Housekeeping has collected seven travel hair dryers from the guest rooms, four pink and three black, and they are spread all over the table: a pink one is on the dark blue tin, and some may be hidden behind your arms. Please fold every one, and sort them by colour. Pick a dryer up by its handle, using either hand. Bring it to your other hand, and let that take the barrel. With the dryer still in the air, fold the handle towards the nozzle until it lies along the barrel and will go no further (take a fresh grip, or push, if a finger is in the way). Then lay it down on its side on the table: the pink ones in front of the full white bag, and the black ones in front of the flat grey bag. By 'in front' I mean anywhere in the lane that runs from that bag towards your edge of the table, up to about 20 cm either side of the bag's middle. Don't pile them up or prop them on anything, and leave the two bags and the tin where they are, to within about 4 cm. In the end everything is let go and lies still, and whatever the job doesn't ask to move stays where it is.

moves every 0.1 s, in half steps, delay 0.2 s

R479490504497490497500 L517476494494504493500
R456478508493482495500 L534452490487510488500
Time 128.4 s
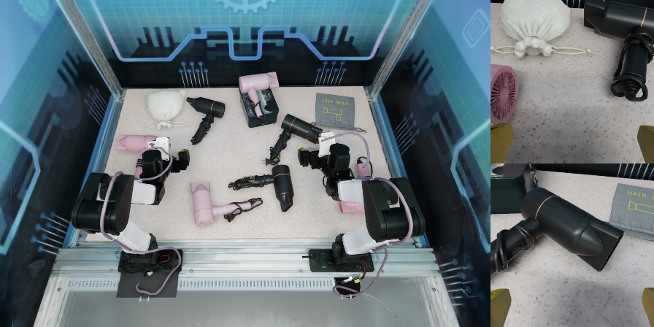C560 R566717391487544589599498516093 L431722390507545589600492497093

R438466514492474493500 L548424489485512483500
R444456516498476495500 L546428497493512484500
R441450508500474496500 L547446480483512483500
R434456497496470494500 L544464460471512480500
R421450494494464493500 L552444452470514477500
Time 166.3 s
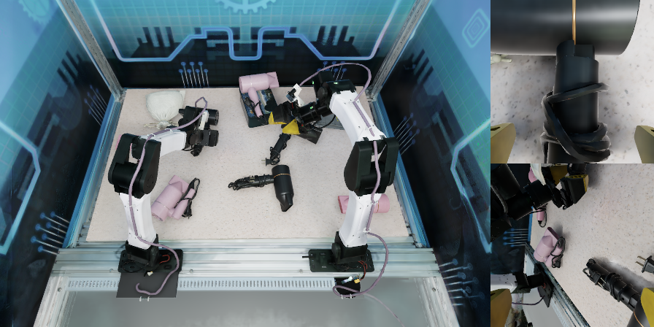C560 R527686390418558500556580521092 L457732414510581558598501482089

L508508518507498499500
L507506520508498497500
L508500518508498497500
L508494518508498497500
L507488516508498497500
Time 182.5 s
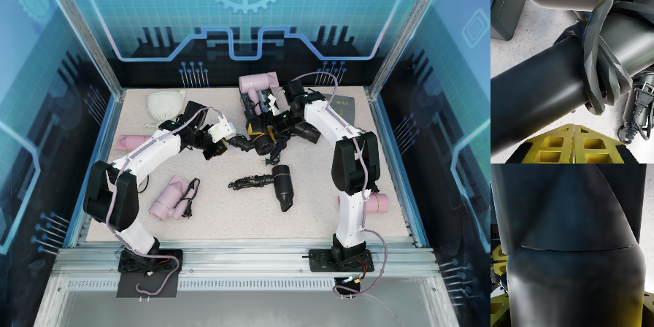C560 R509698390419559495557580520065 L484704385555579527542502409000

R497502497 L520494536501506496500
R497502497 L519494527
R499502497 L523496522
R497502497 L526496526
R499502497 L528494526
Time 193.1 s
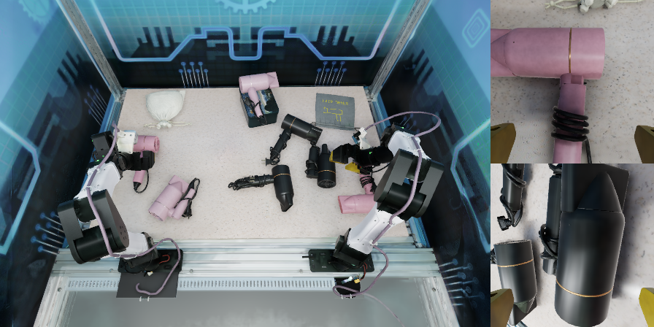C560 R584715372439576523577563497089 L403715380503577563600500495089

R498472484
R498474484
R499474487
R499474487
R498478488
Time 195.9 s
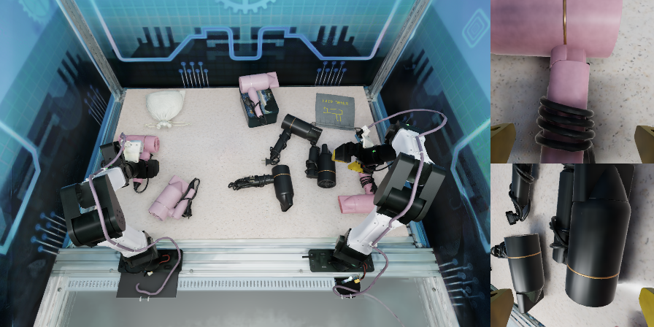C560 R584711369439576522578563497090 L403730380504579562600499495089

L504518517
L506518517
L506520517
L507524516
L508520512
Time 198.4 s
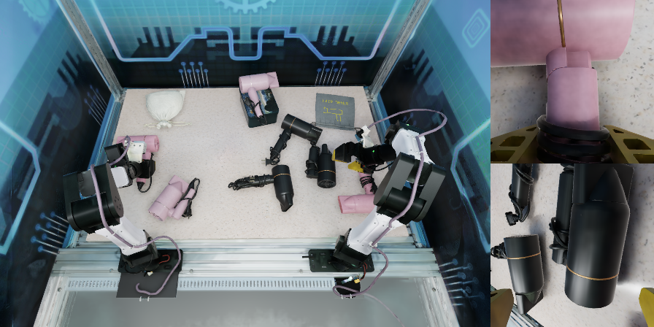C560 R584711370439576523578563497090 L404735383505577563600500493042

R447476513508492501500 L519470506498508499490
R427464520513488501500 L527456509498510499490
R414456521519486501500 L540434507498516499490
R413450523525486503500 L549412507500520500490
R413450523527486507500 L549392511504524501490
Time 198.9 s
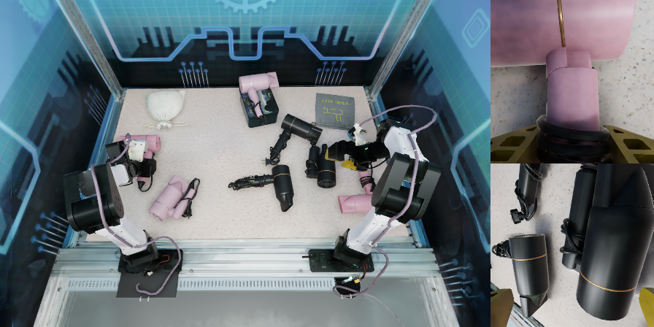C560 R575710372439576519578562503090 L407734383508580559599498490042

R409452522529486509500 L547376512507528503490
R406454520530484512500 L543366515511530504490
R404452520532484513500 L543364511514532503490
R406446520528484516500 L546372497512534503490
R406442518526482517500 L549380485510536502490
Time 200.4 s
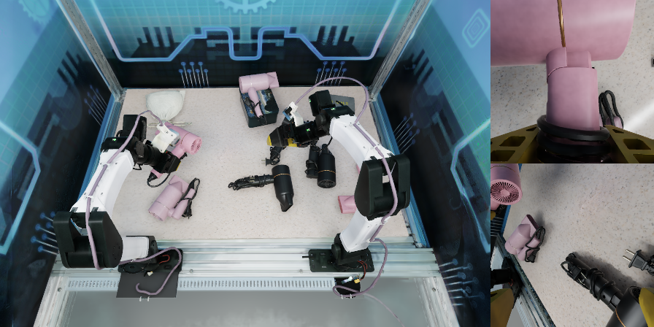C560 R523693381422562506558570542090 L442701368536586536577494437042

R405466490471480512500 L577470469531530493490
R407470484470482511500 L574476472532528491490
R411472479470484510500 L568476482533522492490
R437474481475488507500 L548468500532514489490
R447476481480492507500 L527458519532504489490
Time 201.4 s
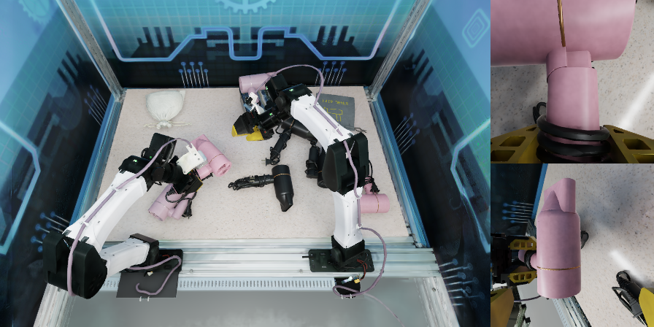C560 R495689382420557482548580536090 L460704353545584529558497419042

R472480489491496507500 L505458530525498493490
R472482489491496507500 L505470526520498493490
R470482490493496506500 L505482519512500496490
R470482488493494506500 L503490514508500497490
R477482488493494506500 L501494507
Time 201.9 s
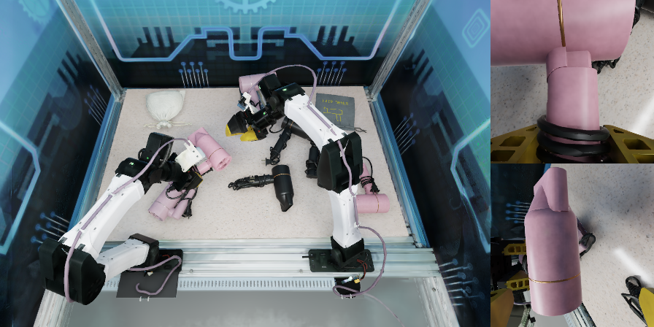C560 R491689382420556480548581534090 L461699356548579538559503419042

R485482490495496507500 L500498504
R489484489495496507500
R489484489495496507500
R489484489495496507500
R489484489495496507500
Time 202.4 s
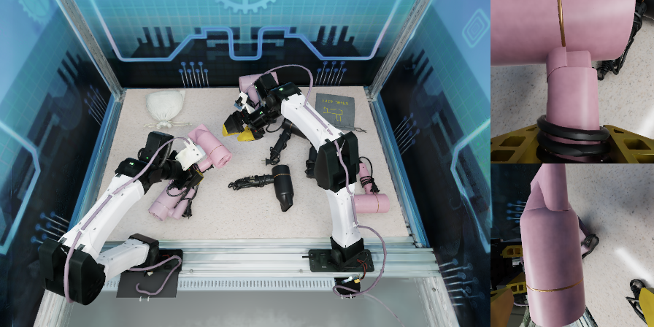C560 R490689382420556479548581534090 L461698357548578540559505419042

R491486490496498505500
R492490493
R497494497
hold
hold
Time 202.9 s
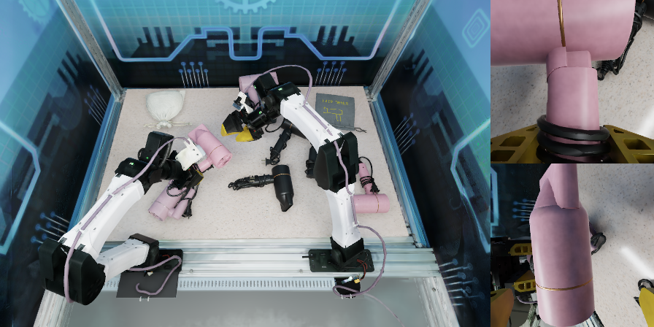C560 R488687381419554477545583532090 L461698357548578540559505419042

hold
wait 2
R473510493505494498500
R447516487509488495500
R436520483509484493500
R442528483507488492500
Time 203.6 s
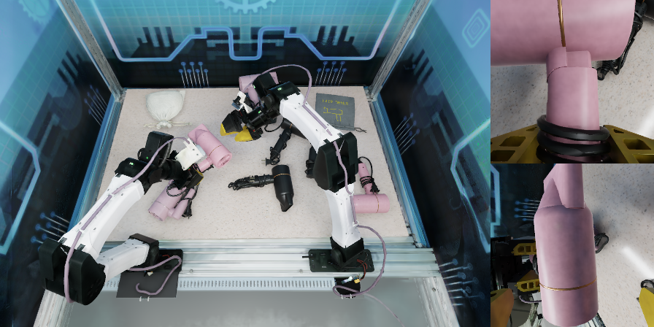C560 R485687380419553475544583534090 L461698357548578540559505419042

R461532489506496490500
R475532498506500490500
R479530504506502490500
R480528507507504492500
R481526510509504495500
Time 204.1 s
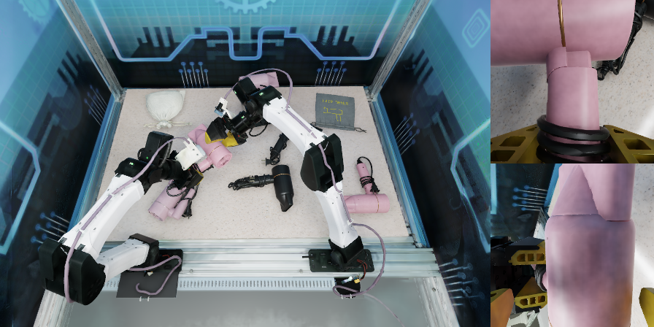C560 R475690375422554469543582537090 L461698357548578540559504419042

R480520511512504498500
R482524512510504497500
R483528510510504496500
R484530509510504496500
R486530509509504495500
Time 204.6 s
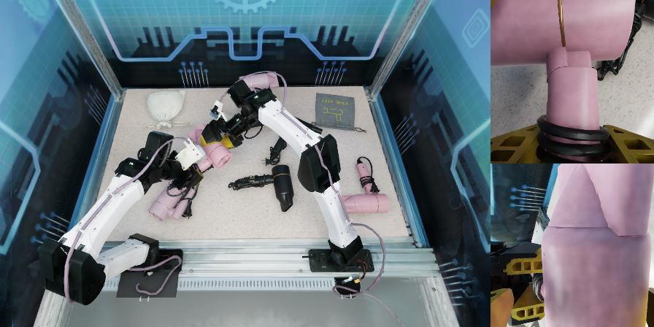C560 R472691374422555469543582537090 L461698357549578539559504419042

R489526511509504495500
R492520514510504497500
R496520516510504497500
R496520516510502497500
R497520514510502497500
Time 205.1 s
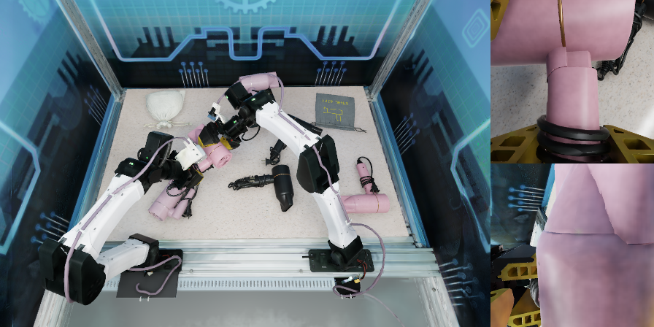C560 R471692373423555469544582537090 L461698357549578539559504419042

R499520513510502497500
R497520512508502497500
R499514508506502496500
R498504506
hold
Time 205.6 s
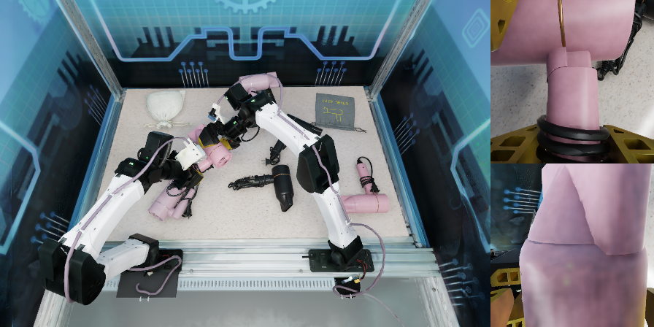C560 R470695375423557471545580539090 L461698357549578539559504419042

hold
hold
hold
R500498500499500502460
R500498500499500502460
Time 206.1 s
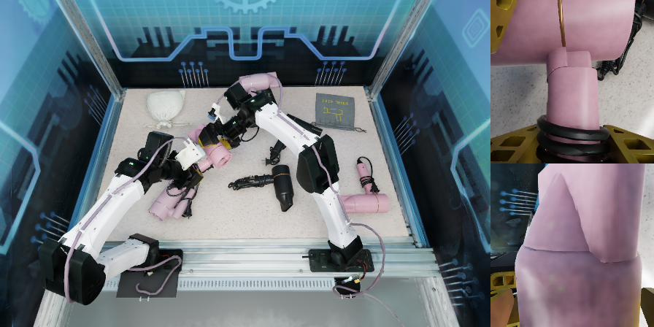C560 R470695375423558472546580540090 L461698357549578539559504419042

R501498498499500502460
R499498497499498502460
R501498498499498502460
R501496498499500502460
R501496498
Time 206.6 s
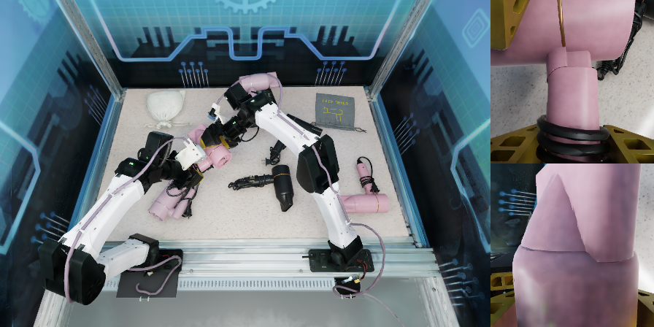C560 R470695375423558473546579540065 L461698357549578539559504419042

hold
R501494498 L500498500500500500528
R501494498 L500498500500500500528
R501494498 L500498500500500500525
R496484499 L496504494
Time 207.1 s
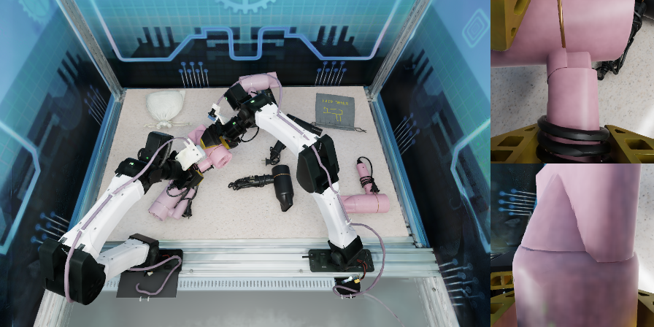C560 R471697375424559472547579539065 L462698358550577540558505419068

R496478500501498507490 L493506491496498505500
R496478500501498507490 L493506491496498505500
R496478500501498507490 L492506493496498505500
R496478500501498507490 L483480484496496505500
R496480500502498505490 L477450478496494505500
R496480500502498505490 L472424474500494504500
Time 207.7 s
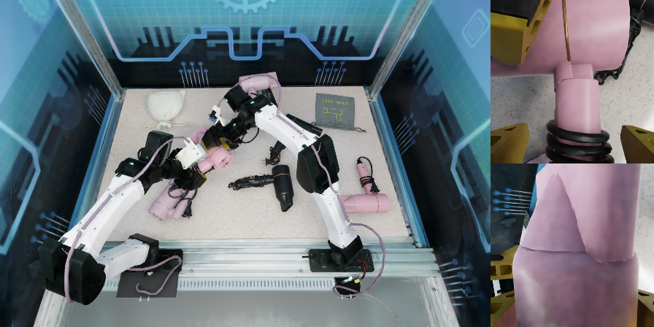C560 R471698375425560472548579539065 L462698357550577540558504419069

R496482499 L475440477501494503500
R499490497 L479460457496492505500
R500496496 L486472438491492507500
L491466432491490507500
L494474450494490504500
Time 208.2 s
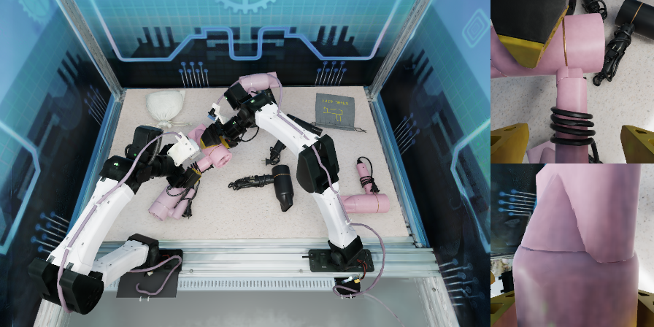C560 R470695376423558473546579540065 L459684352549576543560507420069

L497502458492488503460
R501502496 L500526463491486505460
R501502496 L504532463491488505460
R501502496 L499538470491486505470
R501502496 L496538479491484507480
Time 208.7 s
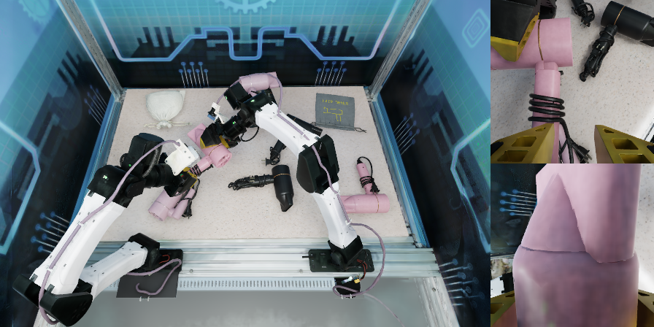C560 R470695376423558473545579540065 L462679343550575544560507420020

L495536485493484506500
L494532487493486506500
L494530489496488505500
L496528490496488505500
L496530488496488505500
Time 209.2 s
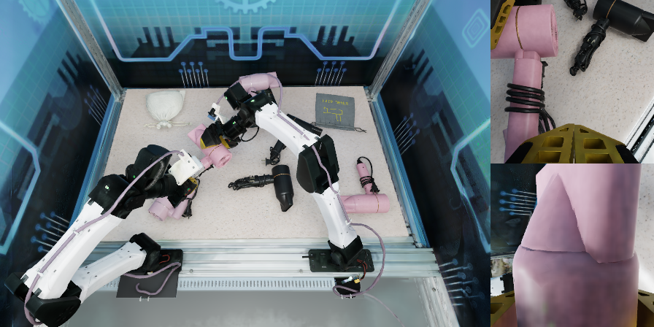C560 R470695375423558472546579540065 L463682338548576544562506422000

L496526494496490505500
L493522501498490506500
L491520505498490506500
L492520503498492506500
L492520503498492506500
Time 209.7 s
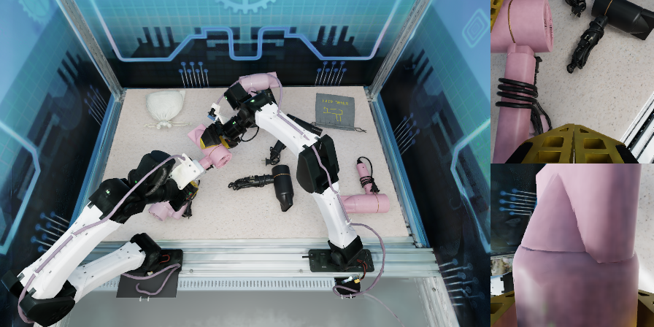C560 R470695375423558472546579540065 L464683336547576544563506423000

L495520502498494506500
L495518502499494504500
L497510503
L499504504
hold
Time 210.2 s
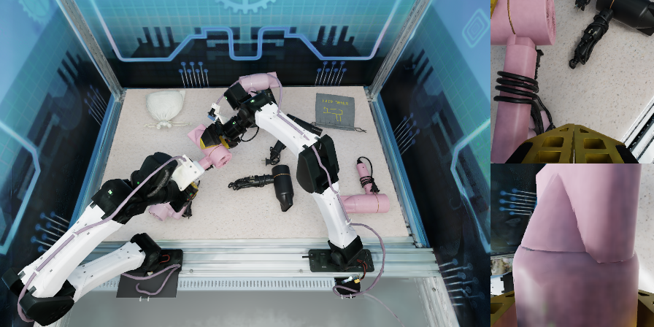C560 R470695375423558472546579540065 L463686336543578545565507425000

L502498501
L504498501
L504496501
L504496501
L502496501
hold
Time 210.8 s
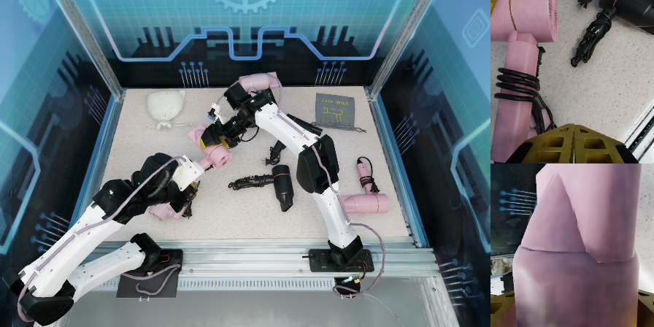C560 R470695375423558472546579540065 L463686336543578545566507425000

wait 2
L503528499
L504558500
L505584498
L506560502
L503542529
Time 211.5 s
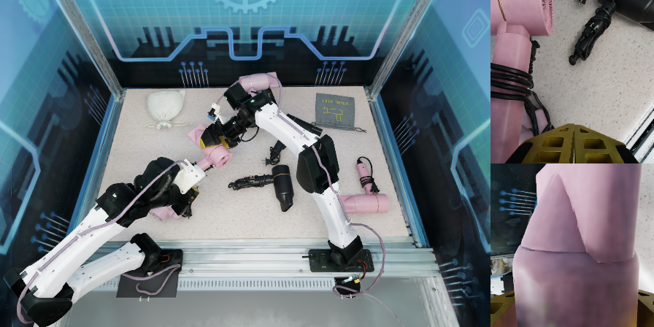C560 R470695375423558472546579540065 L463694335543579544565507425000

L497534555505500493500
L497528551
L478516543503508497500
L464500535503514497500
L456500530501512498500
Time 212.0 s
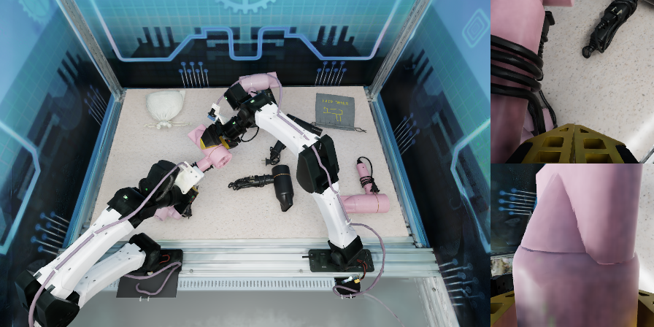C560 R470696375424558472546579540065 L460702342542578547569507428000

L456502534499514502500
L459500542497516501500
L465498540497514503500
R499494497 L474490554499512502500
R497494497 L485484563502514501500
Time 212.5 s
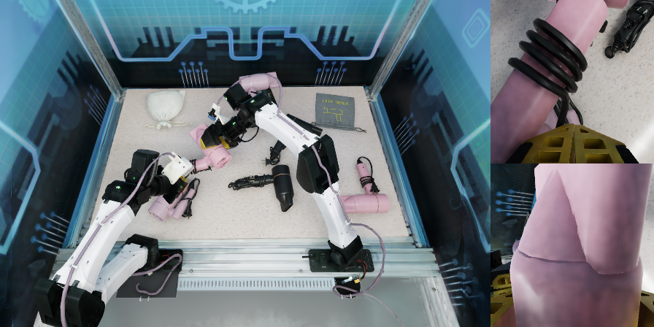C560 R471696376424560474548578540065 L449703352542578547570505429000

R497492497498498506490 L488480566503512499500
R497492497 L502474576508510497500
R499494497 L515470575510510496500
R499494497 L523466576513508494500
R498496499 L523468572511508494500
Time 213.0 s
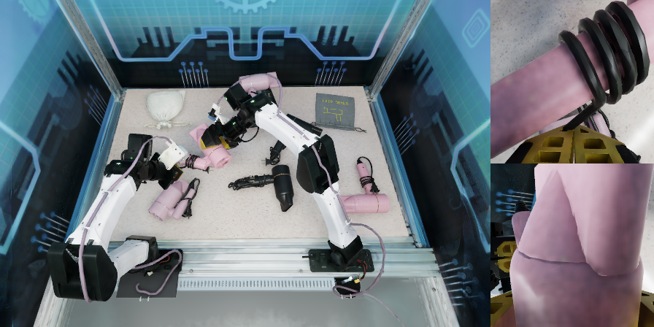C560 R471696375424559473547579539065 L446704362541581542568504427000

R497496501 L518470552511506494500
R499498504 L523470544510506496500
R500500504 L528472537509506495500
R500500504 L530472538509506495500
R500498506 L529474535509506495500
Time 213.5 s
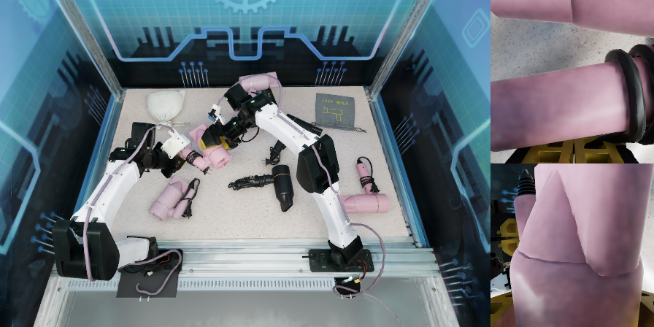C560 R470696375423557471545581538065 L448703370541581543567505426000

R500496506 L527472535509504493500
R498496506 L529472535509504493500
R495496502 L533470537507504492500
R494496500 L533470537508506490500
R494496500 L530468532508506490500
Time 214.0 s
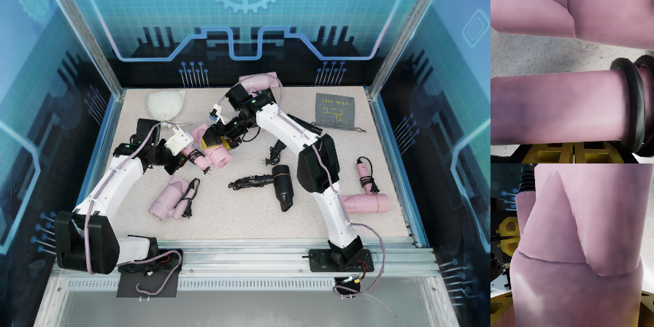C560 R471696375423557471546580538065 L450703372539582543567506426000

R494496500 L526470526509506489500
R494494498 L527468524509506489500
R494496498 L528468522509506489500
R496496499 L528470522509506489500
R497498497 L525472519509506489500
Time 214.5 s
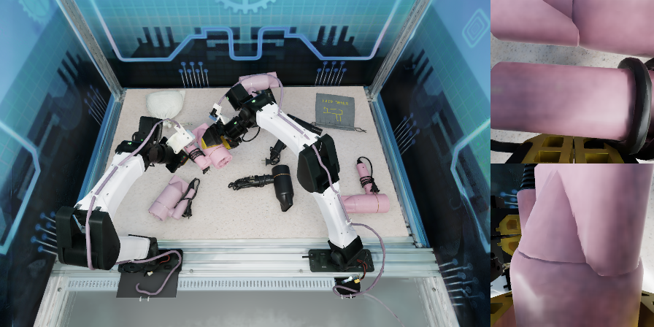C560 R471696376423558472546580538065 L450703374539582543568506427000

R497502497 L521478513508506490500
R497504497 L520482510506506491500
R497506497 L519482507506506491500
R495506496 L519482507506506491500
R496504494 L517482507506506491500
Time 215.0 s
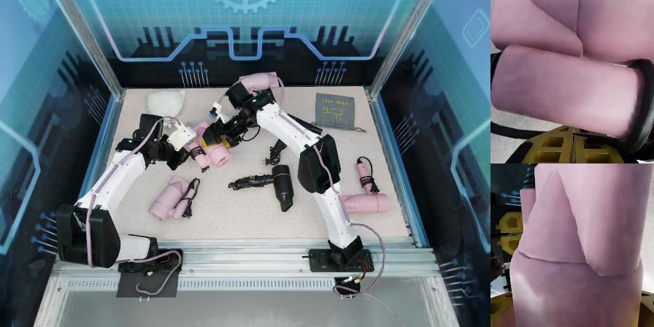C560 R471695376423558474546579540065 L451702375539581544568507427000

R496504494 L517480507506506491500
R496504494 L517482507506506491500
R496504494 L517480507506506491500
R496504494 L517480505506506491500
R496504494 L517482505506506491500
R496504494 L517482505506506491500
R496506494 L517482505506506491500
R496504494 L499474487506506491500
R496504494 L482466469506506491500
R496504494 L465460454506506491500
R496506494 L450460437507504494500
R501508498 L458480442
R509506510 L460472423489502506540
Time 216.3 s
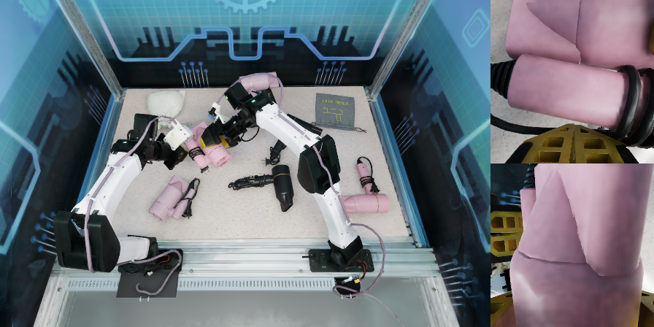C560 R469695374423558473545579541065 L449694374546575549567508426000

R517506517496504499490 L460458406479502509540
R515508517496504499490 L459470415478498511529
R513506516 L464496428480498511506
R511508511 L471540437473498513500
R505508504 L471556448469496513500
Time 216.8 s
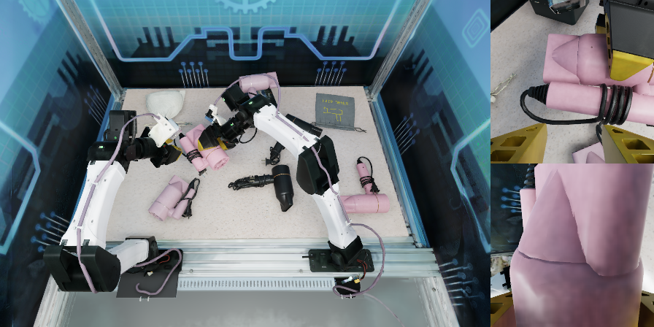C560 R469694374423558472545579541065 L447678368550569553564512425043

R501510498 L470552456473494513500
R500510496 L471548460476494512500
R499510497 L473544465478494511500
R499510497 L479540468481494510500
R498510499 L487534473484496509500
